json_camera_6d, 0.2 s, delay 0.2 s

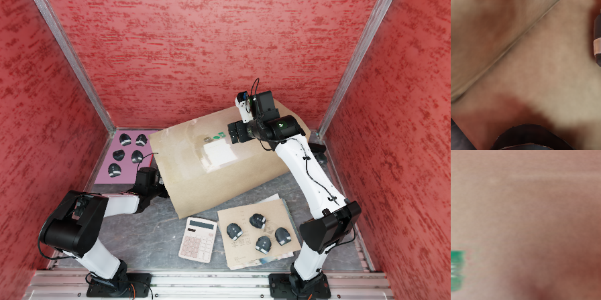R 57 -76 766, -33 -11 94, 91 -32 28, 81. L -259 143 972, 21 -13 97, 96 24 -17, 55. Camera 878, 1 -64 -77
{"right": {"position": [0.057, -0.076, 0.766], "rotation": [-0.266, -0.942, -0.202, 0.907, -0.316, 0.278], "gripper": 0.081}, "left": {"position": [-0.259, 0.143, 0.972], "rotation": [0.212, -0.962, -0.172, 0.955, 0.241, -0.171], "gripper": 0.055}}

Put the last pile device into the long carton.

{"right": {"position": [0.057, -0.076, 0.766], "rotation": [-0.267, -0.943, -0.201, 0.907, -0.316, 0.278], "gripper": 0.082}, "left": {"position": [-0.207, 0.099, 0.999], "rotation": [0.211, -0.950, -0.230, 0.946, 0.258, -0.198], "gripper": 0.016}}
